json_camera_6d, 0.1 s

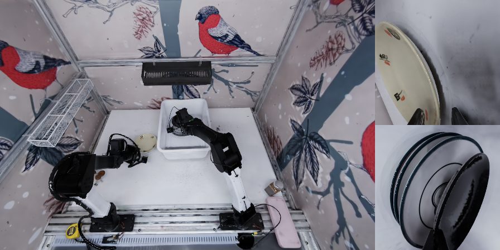R -16 15 1009, -11 3 99, -18 -98 1, 4. L -309 165 979, 29 -3 96, -26 96 12, 30. Camera 877, -2 -64 -77
{"right": {"position": [-0.016, 0.015, 1.009], "rotation": [-0.977, 0.182, -0.112, -0.185, -0.983, 0.013], "gripper": 0.004}, "left": {"position": [-0.309, 0.165, 0.979], "rotation": [0.918, 0.287, -0.273, -0.264, 0.957, 0.115], "gripper": 0.030}}

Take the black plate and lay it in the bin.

{"right": {"position": [-0.016, 0.021, 1.017], "rotation": [-0.973, 0.194, -0.128, -0.197, -0.980, 0.014], "gripper": 0.000}, "left": {"position": [-0.305, 0.159, 0.982], "rotation": [0.914, 0.296, -0.276, -0.271, 0.955, 0.123], "gripper": 0.030}}
